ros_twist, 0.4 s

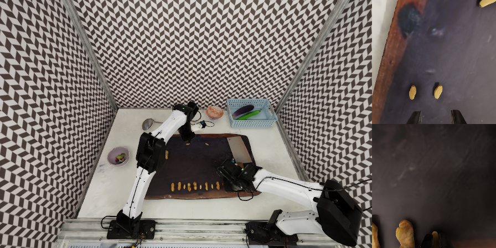R 184 -146 47, 24 0 -97, 4 -100 1, 9. L 430 67 84, 6 -9 -99, -90 -43 -1, 29. Camera -101 74 865, 63 0 -77, 1 -100 1

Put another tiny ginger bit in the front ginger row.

right_twist: {linear: {x: 0.000, y: 0.000, z: -0.001}, angular: {x: 0.00, y: 0.00, z: 0.00}}
right_gripper: {position: 0.000}
left_twist: {linear: {x: 0.000, y: -0.001, z: -0.005}, angular: {x: 0.00, y: 0.00, z: -0.01}}
left_gripper: {position: 0.029}
